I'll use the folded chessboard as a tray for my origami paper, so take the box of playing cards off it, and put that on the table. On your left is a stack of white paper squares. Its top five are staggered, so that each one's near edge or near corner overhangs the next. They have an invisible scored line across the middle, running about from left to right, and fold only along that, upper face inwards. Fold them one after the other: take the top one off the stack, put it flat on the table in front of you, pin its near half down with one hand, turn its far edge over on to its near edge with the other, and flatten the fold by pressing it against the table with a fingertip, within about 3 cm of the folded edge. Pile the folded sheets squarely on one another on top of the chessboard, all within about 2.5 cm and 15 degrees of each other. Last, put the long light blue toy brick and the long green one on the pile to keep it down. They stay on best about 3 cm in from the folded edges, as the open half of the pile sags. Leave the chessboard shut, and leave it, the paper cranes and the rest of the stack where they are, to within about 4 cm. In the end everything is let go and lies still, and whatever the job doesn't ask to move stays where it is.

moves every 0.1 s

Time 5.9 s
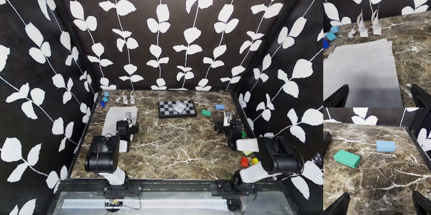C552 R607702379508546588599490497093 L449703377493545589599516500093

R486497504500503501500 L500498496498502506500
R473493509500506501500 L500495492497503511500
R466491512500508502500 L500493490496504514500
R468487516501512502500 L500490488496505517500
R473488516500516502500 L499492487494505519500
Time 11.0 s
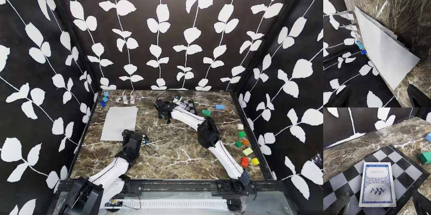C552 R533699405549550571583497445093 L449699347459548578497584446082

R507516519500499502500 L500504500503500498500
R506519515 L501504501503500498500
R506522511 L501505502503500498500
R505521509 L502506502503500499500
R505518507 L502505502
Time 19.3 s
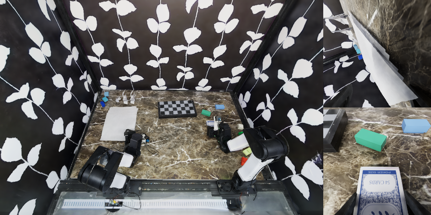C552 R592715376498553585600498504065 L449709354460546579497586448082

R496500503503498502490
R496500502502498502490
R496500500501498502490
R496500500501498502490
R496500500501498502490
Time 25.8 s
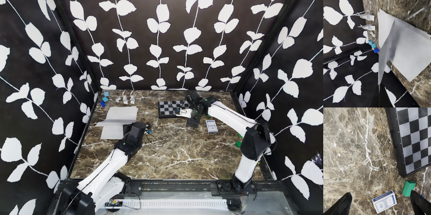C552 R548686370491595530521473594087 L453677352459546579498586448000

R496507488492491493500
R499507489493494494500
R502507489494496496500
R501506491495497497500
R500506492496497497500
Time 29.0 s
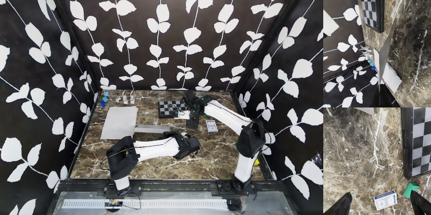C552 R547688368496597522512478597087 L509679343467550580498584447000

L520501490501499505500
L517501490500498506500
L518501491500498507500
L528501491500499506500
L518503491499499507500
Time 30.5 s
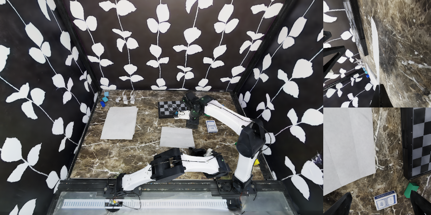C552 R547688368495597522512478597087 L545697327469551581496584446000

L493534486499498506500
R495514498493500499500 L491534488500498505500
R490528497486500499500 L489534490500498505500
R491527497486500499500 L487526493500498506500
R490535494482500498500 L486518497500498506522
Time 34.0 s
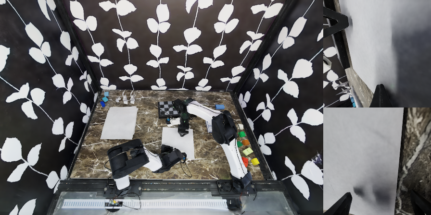C552 R538716366498599486511514598087 L513717339510560579492580441000

R502503496 L490510495498498502500
R502503496 L489509496498498502500
R502503496 L489509496498499503500
R501503496 L489509496498499503500
R501503496 L491509496498499503500
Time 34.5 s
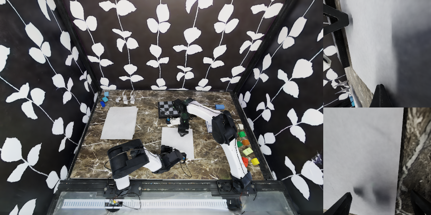C552 R538716366498599486511514598087 L513717339510559580494581441000

R502503496 L492508496498500504500
R502503496 L493508496497500504500
R501503496 L494508496497501504500
R501503496 L495507496497501503500
R501503497 L496507496497501503500
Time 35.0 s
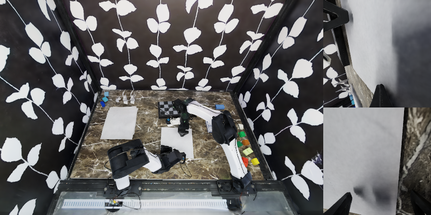C552 R538716366498599486511514598087 L512717339509559581495581442000

R501503497 L496507497498501503500
R501503496 L496506497498501503500
R499502490498498499500 L496508497498501503500
R496502484498496499500 L497510496497501503500
R494501478498494499500 L497510496497501503500
R493500474498493499500 L497510496497502503500
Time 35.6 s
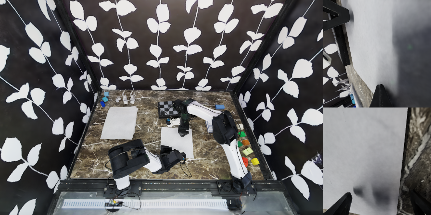C552 R538716365498599487509513599087 L512717339509558581495582443000

R493497475497494498500 L497510496496502503500
R494493479497495499500 L497510496496502503500
R496486483497497500500 L497510495496502503500
R498479483 L497510495496502503500
R498470480 L497510495496502503500
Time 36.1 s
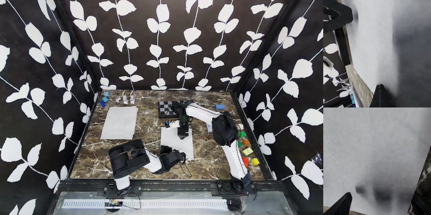C552 R537716361500599484506516599087 L512717339508557581495582443000

R497461479 L498510495496502503500
R496454476 L498510495496502503500
R495451476 L498510496496502503500
R495453480505500502488 L498510495496502503500
R497458481507501501488 L498510495496502503500
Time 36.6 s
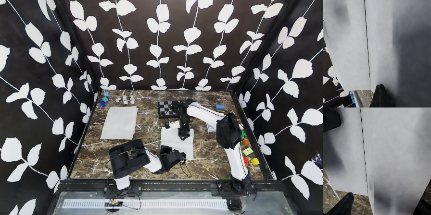C552 R537707354501598483504517598082 L512717339508557582495582443000

R498464485509501500464 L498510495496502503500
R499467491511501500470 L498510495496502503500
R500470496510501500463 L498510495496502503500
R501473499508502500478 L498510495495502503500
R500474500511502500478 L498510495495502503500
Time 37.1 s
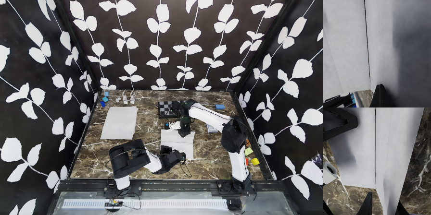C552 R536700350501599487504512599026 L512717339508557582495582443000

R500474499514501500489 L498510495495502503500
R499473491515500501494 L498510495495502503500
R497473486514501502500 L498510495495502503500
R495477483512501503500 L498510495495502503500
R494482483511502503500 L498509495495503503500
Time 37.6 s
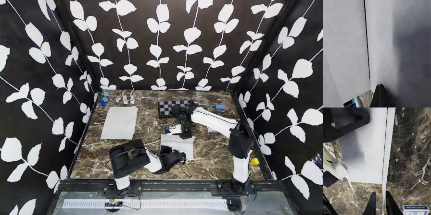C552 R537696343504600495503505600015 L512717339508557582495582443000

R495485490510502503493 L499502495495503503500
R496485498510502503493 L500495494495503503500
R496484505510502503488 L500488494495502503500
R496485505510502503492 L503481495496502502500
R496487504509501503500 L492478498
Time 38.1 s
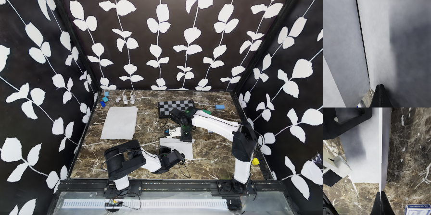C552 R536697340504600498503502600001 L510717337506561579490579439000

R496490502509501503500 L479477501
R497492503509501503500 L471474504502501495500
R497493504510501503499 L466474507503501495500
R495492505510501504499 L469473508504502495500
R494492505510501504499 L473473508505502495500
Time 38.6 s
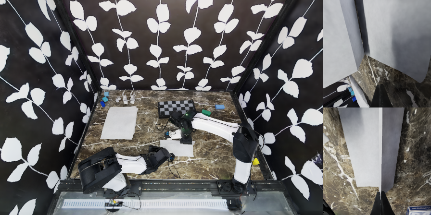C552 R537700338505600500503500600001 L492713335504565576490576436000

R494490503514501504499 L472475509500501495500
R494490500517501504499 L470477511495499495500
R493488498519501504499 L469479511491498495500
R492487500520501505499 L469482508489499496500
R491487503521502505499 L470481508488500496500
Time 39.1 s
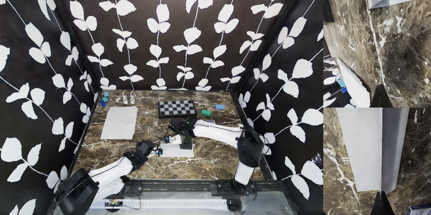C552 R537703334506599511501489599001 L474711337499575567500567425000

R492488503521503505499 L473476510489500494500
R492492501525503504499 L493476515487500493500
R492495498530503505499 L512478518486499493500
R491498496533502505499 L526481521484498493500
R489496498535503506499 L525483522484494493500
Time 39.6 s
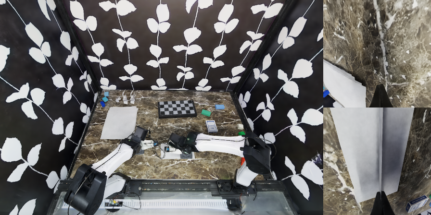C552 R537707328507594535498465594001 L470709340496590543508543410000

R490496503532504506499 L533484517489494493500
R492496506528504506499 L542485513494494493500
R496498507524504505499 L549489508497495494500
R498496508518503504499 L536488509500495494500
R498498506517503503499 L536487512501494494500
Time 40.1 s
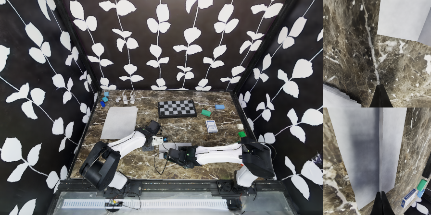C552 R536710327504582557500443582001 L483711340497596528513528405000

R498501504517503503499 L540487513501494494500
R497505500518502502499 L551488514501494494500
R497504500514502502499 L541487513502495494500
R498502501508502502499 L538487512502494494500
R499501500504502502499 L536487512501495494500
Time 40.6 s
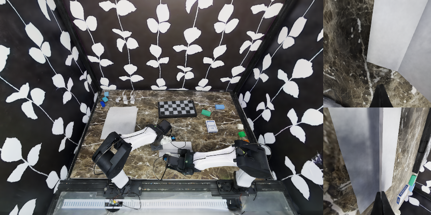C552 R535711328505571570500430571001 L495712340496598522518522404000

R500501499502501502499 L539488513501496495500
R500501498 L538488511501497494500
R499501498 L532488510502497494500
R499501498 L524487511503497495500
R499500498 L519491511503498496500
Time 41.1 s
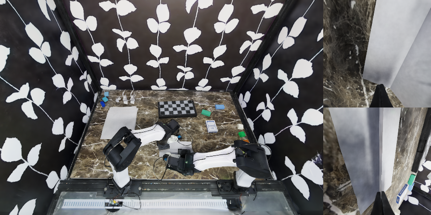C552 R535711328505570571501429570001 L504713340496598517522518404000

R498500498 L516493511502499497500
R498500499 L515495511502500498500
R498500499 L515495511502501498500
L516495511502501498500
L516495511502501498500
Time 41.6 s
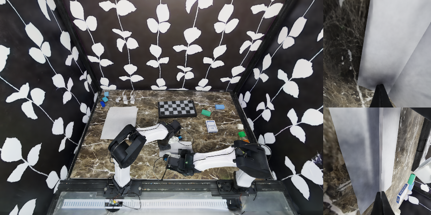C552 R536711328505570571501428570001 L505716340492599513523514404000

L516494512502501497500
L515491512503501496500
L514490512504501496500
L514490512505501495500
L514490512505501495500
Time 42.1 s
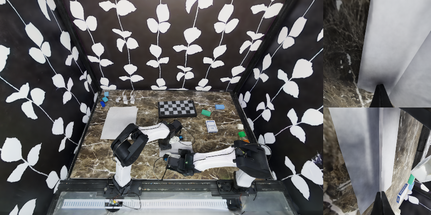C552 R536711328505570571501428570001 L506717340491599511523513403000

L512491511504501495500
L510492509504501496500
L506495506503501498500
L503497503
L501498502
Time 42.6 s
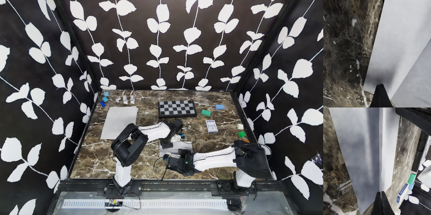C552 R536711327505570571501428570001 L509715342494599514523515404000

L500498501
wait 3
L500504501499500501500
L500508502498500501500
L500511503497500502500
L499511501497500502500
L498513500497500503500
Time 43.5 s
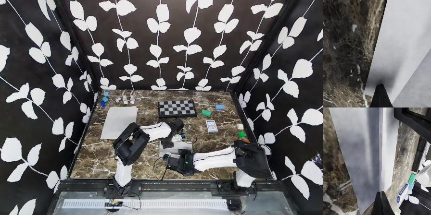C552 R536711327505570571501428570001 L510716343494599514522515404000

L498512500497500503500
L498514501496500503500
L498515501496500503500
L496515500496499503500
L495515499496499503500
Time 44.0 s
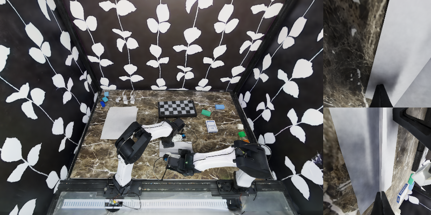C552 R536711327505570571501428570001 L510717344493599513521514403000

L495514499497499503500
L494514498497499503500
L494514498497499503500
L494515498497499503500
L494514498497499503500
L494514498497499503500
L494514497497499503500
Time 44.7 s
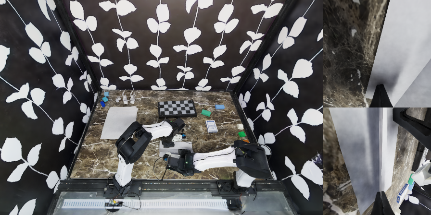C552 R536711327505570571501428570001 L510717344492599512520514403000

L493503497497499503500
L493491497497499503500
L483482499499499502500
L471475500501499502500
L458474501503499501500
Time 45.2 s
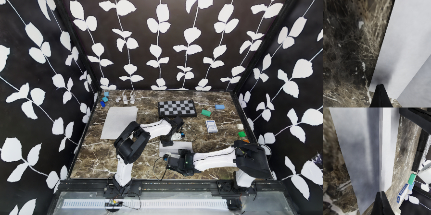C552 R536711327505570571502428570001 L508715345491599512521513403000

L451475500505500501500
L448480499506500502500
L461488498505501502500
R508488502 L464489500506502502500
R516476504501499500499 L463489502507502501500
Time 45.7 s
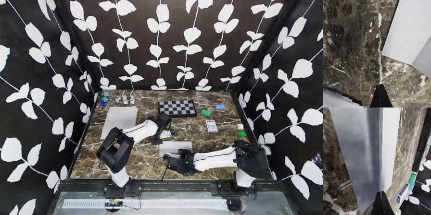C552 R536710327504571570502430571001 L491708345491598518523520405000

R525465507 L456487503508501501500
R525466510505499498499 L465488503507501501500
R529461518509500495499 L471489503509502502514
R532460522510500492499 L472493502510503504511
R536455525511500491499 L468494501512502505508
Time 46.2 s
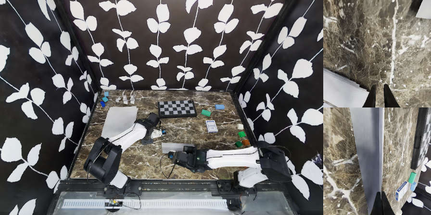C552 R541700327498574567505433574001 L478704346490596527522529407012

R533454534513500492499 L467493503515501507515
R530456540514499491499 L471492506518501509515
R526462542514499490499 L475493506518501509509
R519465546514498490499 L476493507518500509516
R512466549515498491499 L475493508518499508516
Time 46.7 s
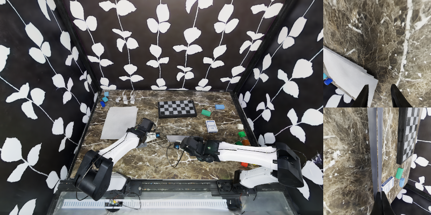C552 R548691339499571570502430571001 L468703346482588544516546413037

R508464553515498493499 L475492508519499508509
R504465544514498495499 L480492508515499507500
R502466546514499495499 L481492508516499507516
R502468549514499495499 L480492509517499507516
R503470556514500494499 L476493506518498508509
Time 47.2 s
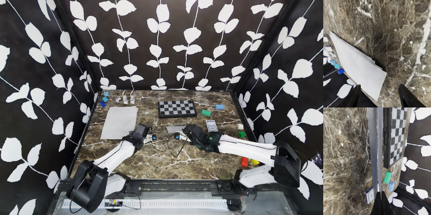C552 R548686353497567575499425567001 L461703347475578557510561422057

R504472546513501495499 L481491506515498506500
R502473546513501495499 L483490508516498506516
R502474548512502495499 L482490509517499506516
R504475557512503495499 L479492507518499507508
R506476546512504496499 L483491506515499505500
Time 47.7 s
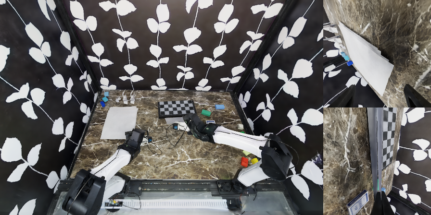C552 R546684368495563577496423563001 L454703347469566568505572431072

R505478545511503496499 L488491508514499504506
R503480547510503496499 L489493508514499504506
R503482556510504496499 L488498506513498504500
R506482547510505495499 L489497504511498503500
R506483545510505495499 L492497506511498502500
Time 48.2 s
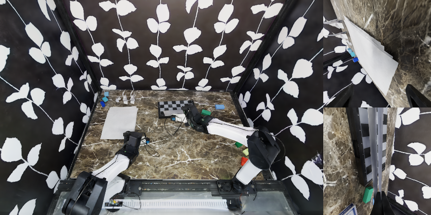C552 R543684382494561579496421561001 L451704348466558574500579439077

R505483547509504495499 L494500506510498501500
R506484556509505496499 L493506503509498502500
R510484547509506495499 L494504502507498501500
R510488545509506495499 L494503503509498501500
R508490542508505495499 L494502505510498500500
